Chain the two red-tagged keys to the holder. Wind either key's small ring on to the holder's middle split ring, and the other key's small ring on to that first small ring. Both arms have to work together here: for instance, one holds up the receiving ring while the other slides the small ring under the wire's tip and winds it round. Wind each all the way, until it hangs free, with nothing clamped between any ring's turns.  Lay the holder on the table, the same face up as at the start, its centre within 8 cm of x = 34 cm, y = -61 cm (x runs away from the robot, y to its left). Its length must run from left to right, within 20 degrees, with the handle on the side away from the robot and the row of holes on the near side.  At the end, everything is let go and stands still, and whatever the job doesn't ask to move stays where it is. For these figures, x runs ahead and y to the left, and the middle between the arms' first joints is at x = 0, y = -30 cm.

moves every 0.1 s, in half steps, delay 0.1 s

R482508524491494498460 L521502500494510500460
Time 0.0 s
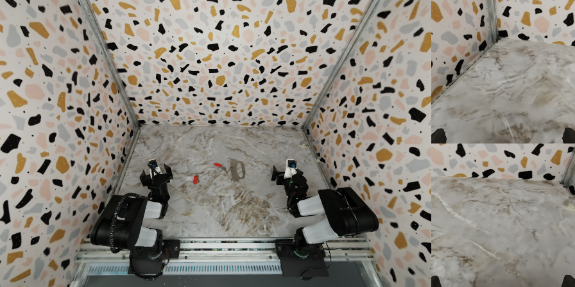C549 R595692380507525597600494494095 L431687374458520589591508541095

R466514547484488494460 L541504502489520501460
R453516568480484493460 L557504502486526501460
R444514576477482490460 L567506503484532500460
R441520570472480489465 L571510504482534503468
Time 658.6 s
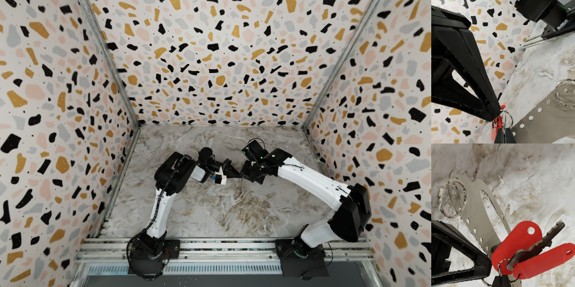C549 R540679357478593528586532462002 L536682358590499457478586453002

R500518482484494497499 L492524479488508508499
R500516484489496498499 L492520485490506505499
R501510490490496499499 L494514489493506505499
R501504493493498499499 L494510492496506502499
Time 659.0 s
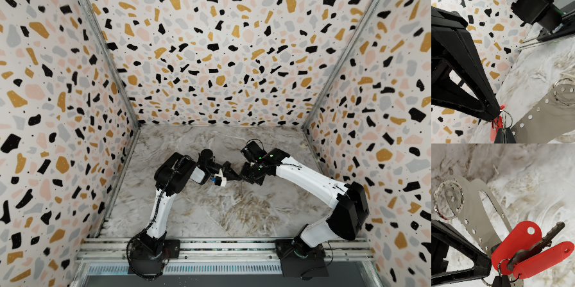C549 R540681355478595523587530461002 L536684356590500456476583450002

R502504494 L495508493496506502499
R504504496 L497508495
R504504498 L498508496
R504504498 L500508497
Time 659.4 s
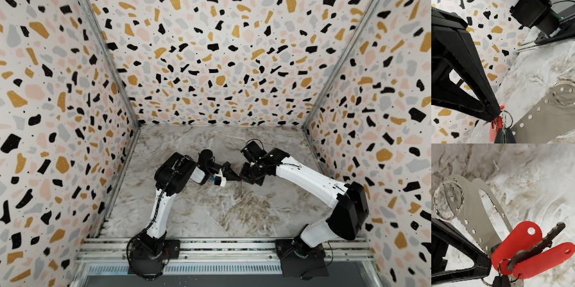C549 R540681354477595521587530461002 L535684355589500455474582449002

R506504500 L500508500
R504504501 L500508500
R506504502 L500506503
R506502502 L500506503
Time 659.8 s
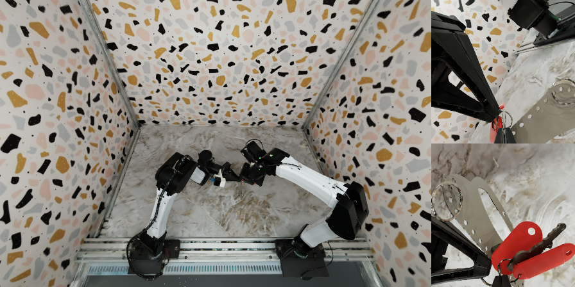C549 R539681354476595520587530461002 L535685355589500454474583450002

R504500501
R503498503 L504502501
R500496503 L504504501
R500496503 L503504503
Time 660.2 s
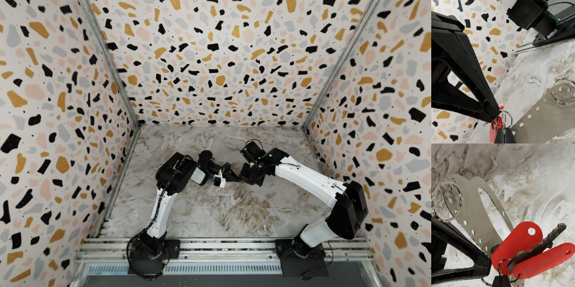C549 R539681353477595519588529461002 L535685355588500453474582450002

R500496503 L502504504
R502494504 L502502504
R500494506 L502502504
R499494504
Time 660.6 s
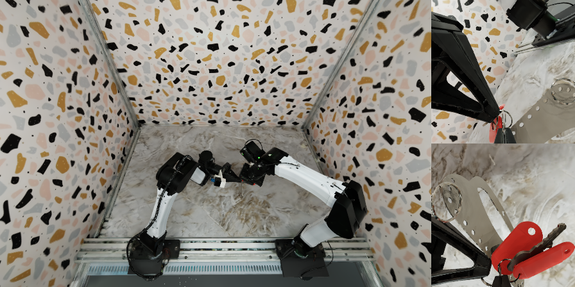C549 R540682353478596518588528461002 L535685354588500453474582450002

R499494504
R499494504
R499496504
R497496503
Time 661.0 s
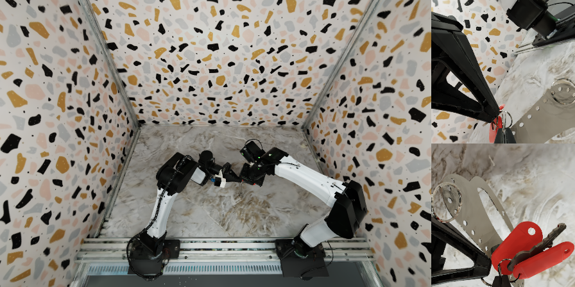C549 R540681353478596518588528461002 L536685355588500453474583450002

R497496503
R497496503
R497496503
R497496503
R499496501
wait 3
R499498501501500501514
R499498501501500501513
R499498501501500501509
R493494507 L497504495
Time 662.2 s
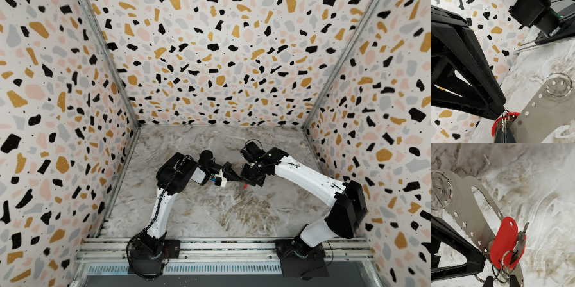C549 R541682352480596517588526461014 L536685356589499455475583450002

R491494510506500505500 L497506492
R491494510506500505500 L497506492
R491494510506500505500 L497506492
R493494507504500504500 L497504492
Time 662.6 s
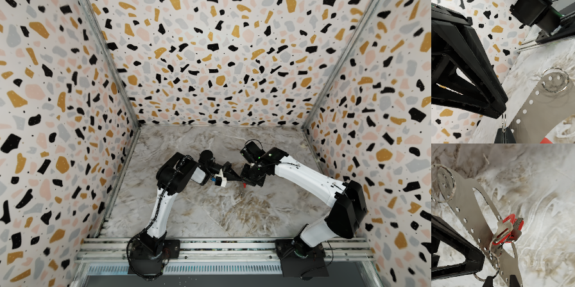C549 R540682353479596518588526461014 L536685356589499455475583450002

R496496504 L497504492
R497498503 L497504492
L497504492
L497504495
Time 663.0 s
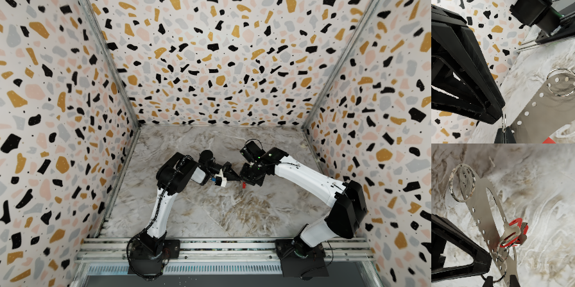C549 R540681354478596519588528461014 L536685356589499455475583450002

L498502496
hold
hold
hold
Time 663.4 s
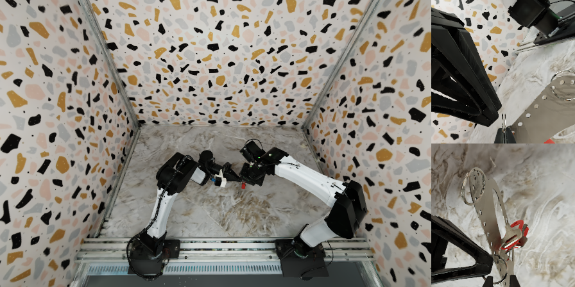C549 R540681354478596519588528461014 L536685355589500454474582449002

R503496497
R503492497
R505484494
R507478493
R509468492
R509458492
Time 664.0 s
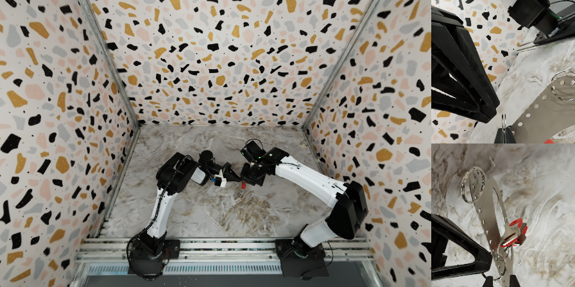C549 R540680353478596519588528461014 L536685355589500454474582449002

R508452491
R511454488
R511468488
R509480490
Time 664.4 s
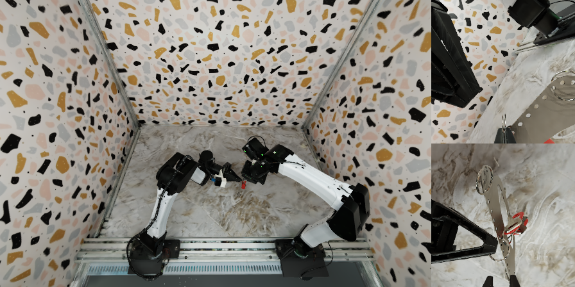C549 R541674352477595520588529462014 L536685355589500454474582449002

R507490493
R504490496
R501490499
R501490499
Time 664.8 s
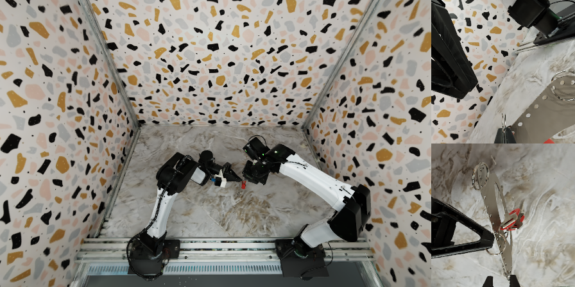C549 R541674352478596519588528461014 L536685355589500454474582449002

R500492500
hold
hold
hold
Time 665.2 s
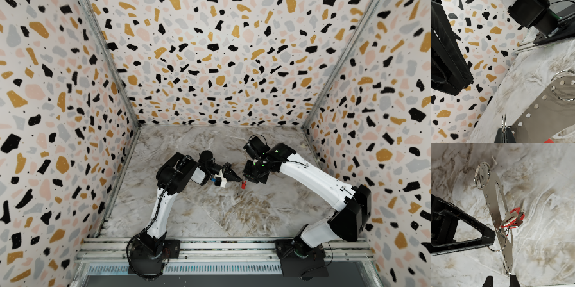C549 R542673352478596519588528461014 L536685355589500454474582449002

hold
hold
R516500500503500497500 L507498507497496503500
R531498501505500494500 L518494513493492505500
R558498501509502490500 L531490525486486507500
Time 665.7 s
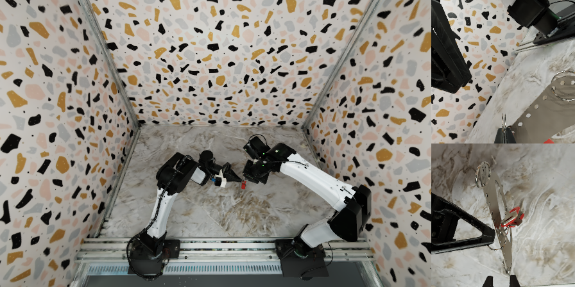C549 R542672352478596519588528462014 L536686355589500454473581448002

R582500498512504487500 L543478538483480507500
R600506495512504481500 L557472545481476507500
R605508496514504478500 L563474550476474509499
R589510499511502478500 L555482546476474509500
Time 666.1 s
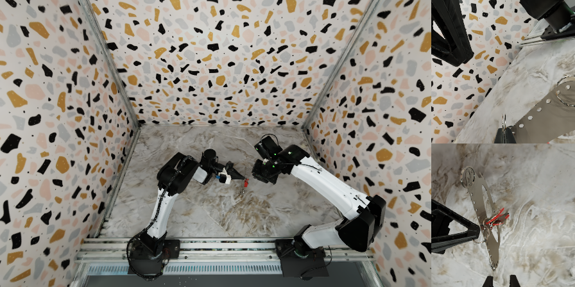C549 R553670352481595526588528462014 L541685359592500461474575440002

R589512499511500478500 L554488548474474512499
R592512499513500477500 L554494551474472512500
R592514499510500477500 L554496548474474512499
R595510498513500477500 L555498549472472510500
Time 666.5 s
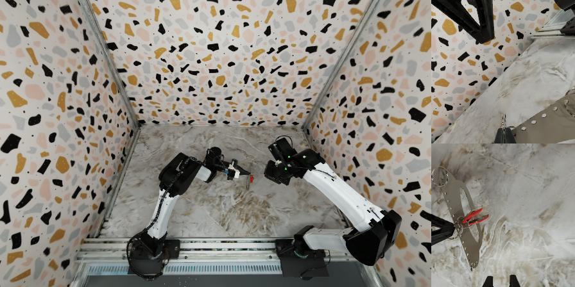C549 R566669352489594533589524462014 L548684364596502471477566429002

R595510501513500477500 L555502549472472510500
R591512500511500478500 L551502548474472509500
R588508503513500477500 L551498548474472509500
R588506506514498478500 L550494547475472507500
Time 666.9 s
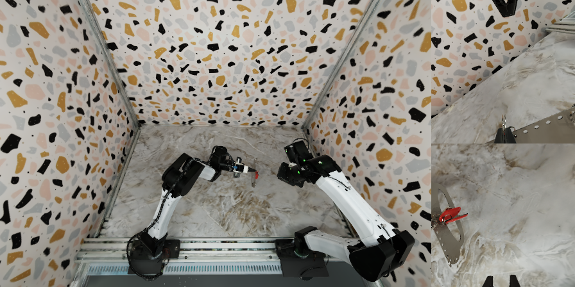C549 R581669351497592539590519461014 L555685369598505482482554418002

R584508508514498478500 L548492545478472507500
R586506509516498479500 L548490545476472506500
R586504512516496479500 L548492545476472506500
R582504513516496479500 L545490543478472504500
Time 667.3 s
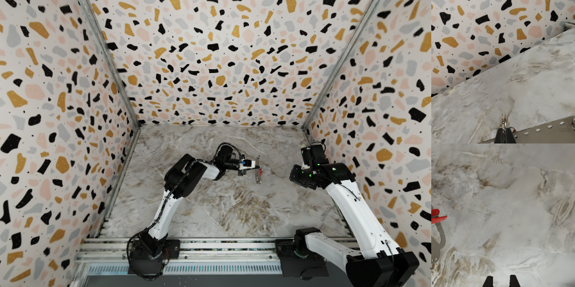C549 R595668350506589545590514460014 L561685374599509493490543410002

R580504515517496481500 L544490541480472504500
R578504518516494482500 L544488541480470504500
R575502518517494483500 L544484541482472503499
R576500522517492483500 L542482540483470501500
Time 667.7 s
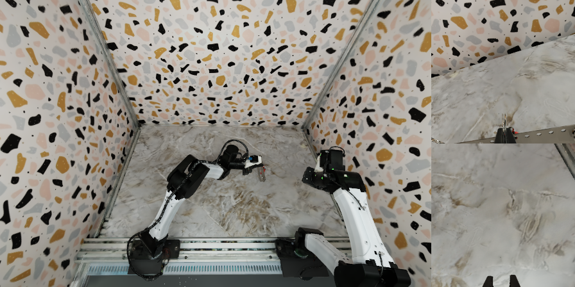C549 R611668349517585551590508457014 L567687379599516506501529404002

R576498522519490482500 L541482541482470500500
R575498524519490482500 L538482539484472500500
R575496524520490480500 L538480539484470500500
R579494525522490482500 L536478537484470500500
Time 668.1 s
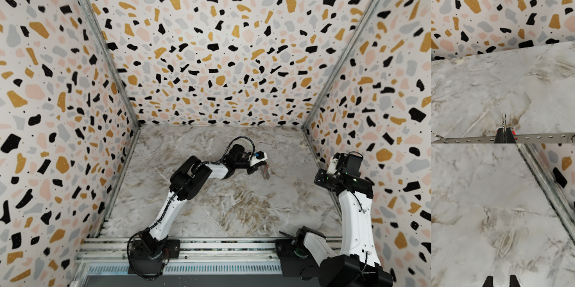C549 R623668349523581555590504456014 L571688383597521515510520403002

R577492525522490482500 L536474535486470498500
R551494527518490486500 L538474536484468497500
R520498529514488491500 L539474537481462497500
R504502525510488495500 L541474539481458497500
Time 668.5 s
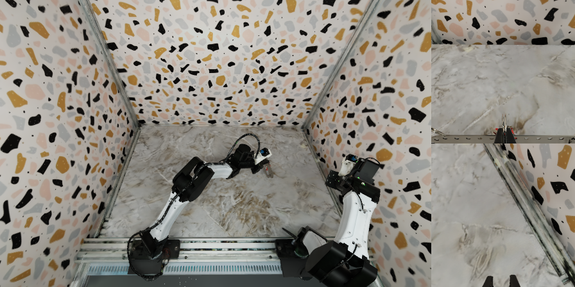C549 R634667349529575560590501456013 L576688386592528527525510404002

R503504521507492498500 L538474539481456497500
R503506518506496500500 L535472536483456495500
R503506518506496500500 L529472536483454495500
R504506514 L525472535486452495500
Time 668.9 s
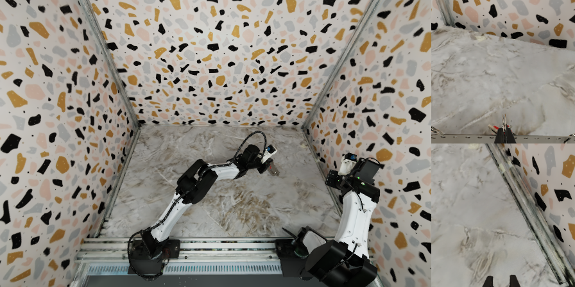C549 R634667351527574562591501459013 L581689388586534538540501408002

R503502508 L522472533487452494500
R503500505 L520472529488452492500
R500498503 L517472526491452492500
L513470525492450491500
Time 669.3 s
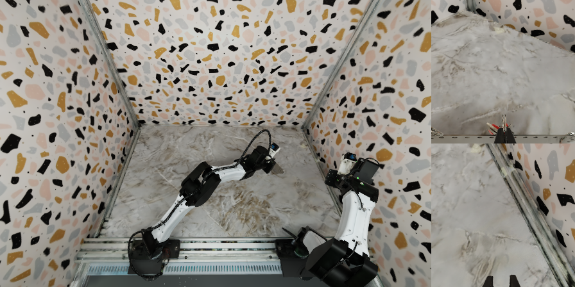C549 R634667352527572564592501460013 L584689390576541551558495418002

L511468523492450491500
R500502497 L508466521496450489500
L505466518499450489500
L499468513499450489500
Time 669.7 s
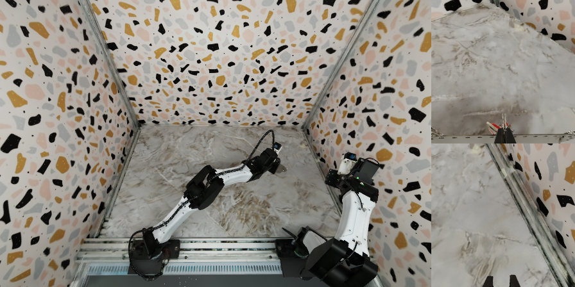C549 R634667352527572564592501460013 L585690391563546563573491432002

L499470510502450489500
L496472507503450487500
L493472505506448487500
L490480502508450485500
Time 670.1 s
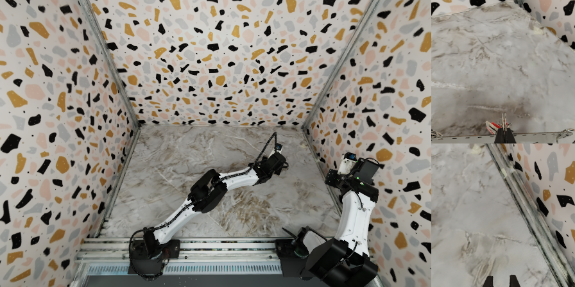C549 R634667352527572564592501460013 L586690390550547573585490448002

L487484499510450485499
L486490501512454487499
L486496501512456487499
L487498502512464487499
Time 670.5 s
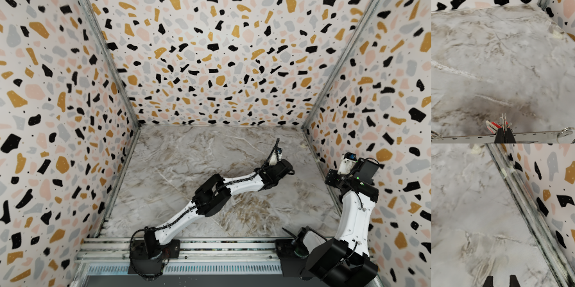C549 R634667352527572564592501460013 L585692387536546581593490465002

L489500501512470487499
L491506498511478488499
L494514492508482491499
L493520483507488493499
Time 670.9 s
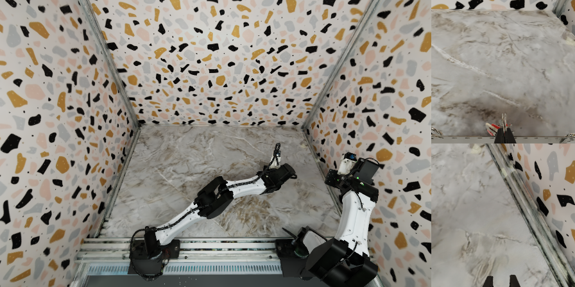C549 R634667352527572564592501460013 L583694386527542586596487476002

L494524476501492496499
L492528466
L490532454492498503499
L488536444488502508499
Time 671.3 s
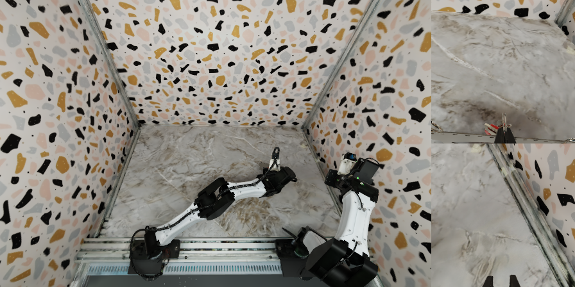C549 R634667352527572564592502460013 L582694384526539589596483480002

L488540441485504511499
L486542440481504512499
L487532446481504510499
L493504454484500500499
